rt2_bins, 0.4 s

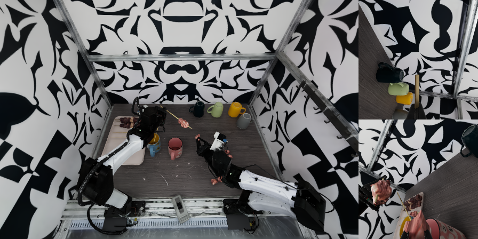R 273 -76 235, 91 40 -11, 17 -60 -78, 16. L 446 105 279, 91 -33 -25, 20 -18 96, 3. Camera -128 41 909, 62 -2 -78, -2 -100 1

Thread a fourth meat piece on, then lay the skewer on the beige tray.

0 132 138 133 154 108 122 219 128 128 128 128 128 128 255
